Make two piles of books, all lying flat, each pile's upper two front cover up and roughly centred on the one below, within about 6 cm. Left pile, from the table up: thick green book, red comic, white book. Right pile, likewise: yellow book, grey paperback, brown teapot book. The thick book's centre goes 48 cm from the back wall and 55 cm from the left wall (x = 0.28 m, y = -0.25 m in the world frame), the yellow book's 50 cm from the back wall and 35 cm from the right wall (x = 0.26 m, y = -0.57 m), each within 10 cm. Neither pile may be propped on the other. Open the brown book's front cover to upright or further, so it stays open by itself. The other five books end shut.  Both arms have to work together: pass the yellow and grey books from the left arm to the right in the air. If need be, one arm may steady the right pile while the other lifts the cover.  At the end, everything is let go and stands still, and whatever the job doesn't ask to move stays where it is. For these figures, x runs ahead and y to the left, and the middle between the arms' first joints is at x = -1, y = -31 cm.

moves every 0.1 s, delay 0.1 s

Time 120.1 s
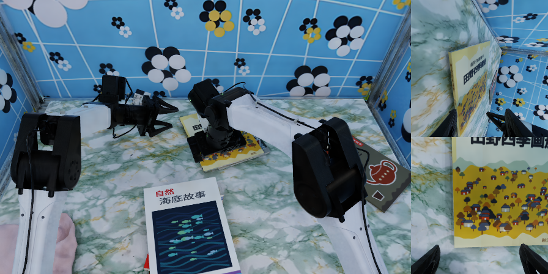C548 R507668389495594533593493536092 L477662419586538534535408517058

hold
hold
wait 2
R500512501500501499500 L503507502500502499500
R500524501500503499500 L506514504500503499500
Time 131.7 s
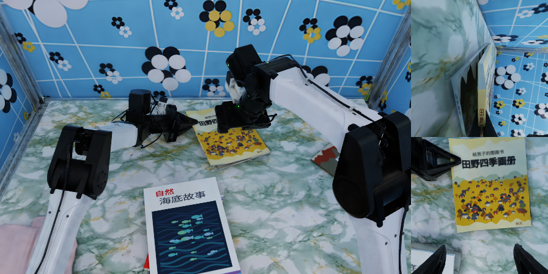C548 R519646391481591536596509527078 L494673425590526534525403508004

R494478496503500504500 L494487499498500497496
R494478496503500504500 L493487500498500497496
R494479496504500504500 L495488499498500498496
R495481498503500503500 L497487499
R496489499502500502500 L497487499
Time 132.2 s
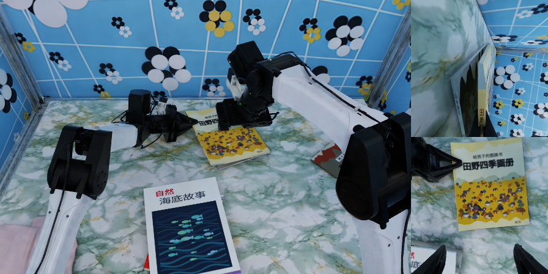C548 R519642391480590538596510526078 L494673425591526534524403509004

R496499500 L497488499
R497504500 L497488499
R497503500 L497488500
R498503501 L498488501
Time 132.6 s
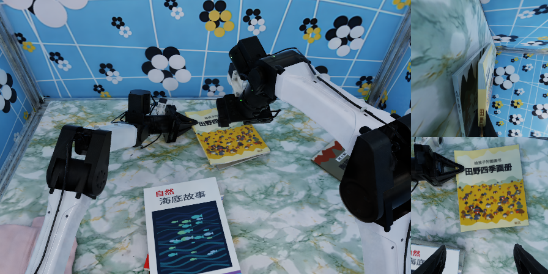C548 R519640391479589540596511526078 L493673425590526534524404512004

R499504501 L499489501
R499504501 L499489502503501499496
R499504501 L500489502503501499496
R499504501 L500489502504501499496
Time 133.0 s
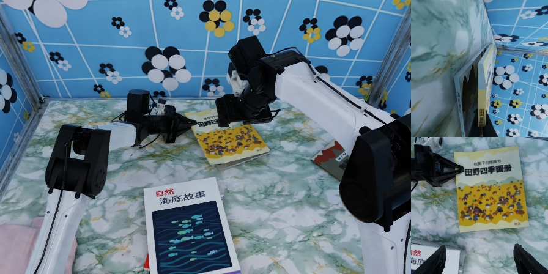C548 R518639391479589540596511526078 L493673424591527533523404514004

R499504501 L501490502504500499496
R500505500 L501490502504500499496
R500505500 L501492502503500499496
R500504500 L501495502503500500496
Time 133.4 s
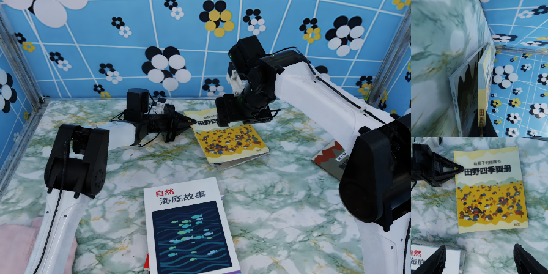C548 R518640391479589540596511526078 L492671424591526533523404513004

R500503500 L501497502
L501497502
L501497502
L501497502
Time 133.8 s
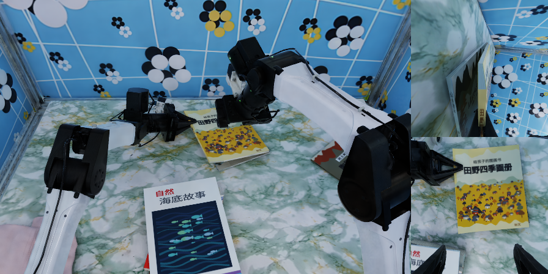C548 R518640391479589539596511526078 L493671424591526533523403512004

R504500498500501505500 L501482502
R507500497500503510500 L501468502
R512499494499506516500 L501469502
R517487495502508522500 L501476502
R518475498505510527500 L501486502
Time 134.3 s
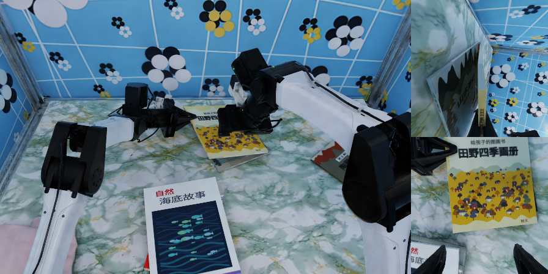C548 R521648387473590533595521521078 L493665424591526533523403512004

R515471499507510529500 L501492502
R511473499507509530494 L501492503
R509477498505508530494 L501491503
R509479498505508530495 L501491503503500499496
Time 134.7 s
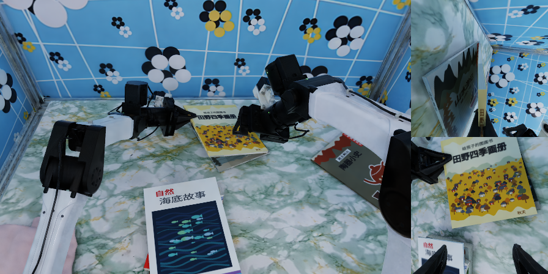C548 R528646385455581538589544510073 L493665424591526532523404514004

R510478498505508530500 L501493502
R510476498506508529500 L493481500504497499496
R510474498506508529500 L486468497506495499496
R506474500507505522500 L486470497506495499496
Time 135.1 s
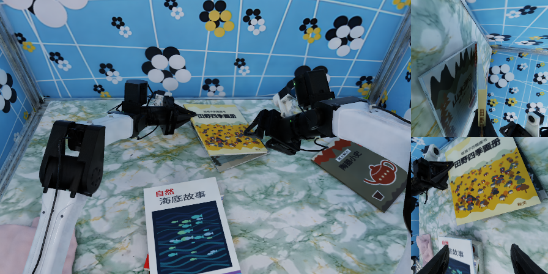C548 R533646382441569542576565499071 L492662423590526533523404513004

R504475500507504519500 L482464499508494498496
R504475500507504518500 L479463499509493498496
R507478497506504518500 L477464495507492498496
R508480499506504515500 L481470497507493499496
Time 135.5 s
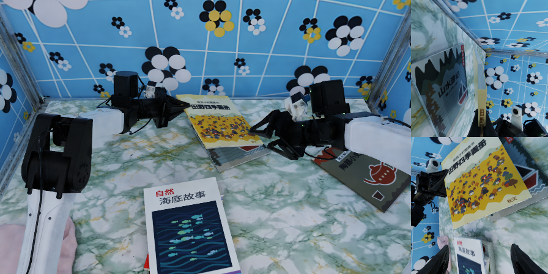C548 R535645381433558545564577495071 L486651422588524540522403510004

R508479499506504515495 L481466498508493498496
R508479498506504516495 L480464497508492498496
R510479496506505517500 L478463494508491498496
R509479498506504514500 L481469497507492498496
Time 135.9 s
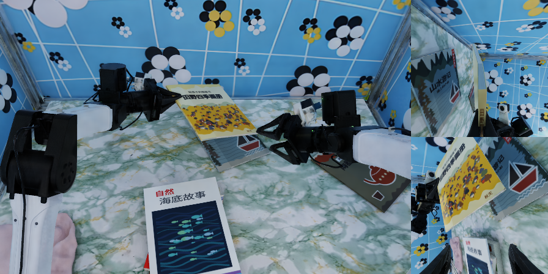C548 R538645380428550549552585491067 L481640420586522547521402507004

R508478498507504514500 L480465498509492498496
R509478498507504515500 L479464497509492498496
R512480496506505517500 L477464494508491498496
R510479497507503513500 L482472497507493499496
